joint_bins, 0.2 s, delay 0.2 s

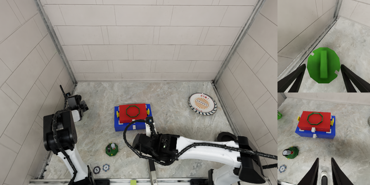R joints 74 91 70 -45 40 55, 202 7 172, 70 12 -71, 17 -98 0, 29. L joints 18 108 56 10 -13 -11, 446 479 61, 62 42 -66, 56 -83 0, 89. Camera -122 66 886, 65 -1 -76, -1 -100 1

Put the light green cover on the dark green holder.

128 128 128 128 128 128 79 128 129 128 129 128 128 254
